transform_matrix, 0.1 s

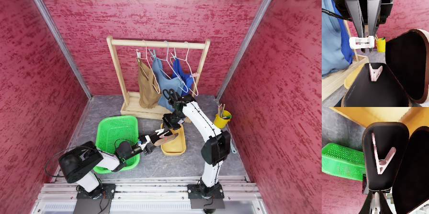R 275 -67 219, -21 51 -84, -85 -51 -10, 11. L 239 -15 166, 48 -88 2, -87 -47 -15, 61. Camera -120 -26 899, 64 -3 -77, 0 -100 3
right matrix: 0.477 -0.854 -0.207 0.275 -0.695 -0.511 0.507 -0.067 -0.538 -0.098 -0.837 0.219; gripper: 0.011
left matrix: -0.145 -0.867 0.477 0.239 -0.051 -0.475 -0.879 -0.015 0.988 -0.152 0.024 0.166; gripper: 0.061

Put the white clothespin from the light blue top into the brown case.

right matrix: 0.418 -0.873 -0.251 0.269 -0.692 -0.486 0.534 -0.068 -0.588 -0.049 -0.807 0.219; gripper: 0.005
left matrix: -0.146 -0.866 0.478 0.239 -0.052 -0.476 -0.878 -0.015 0.988 -0.152 0.025 0.166; gripper: 0.050
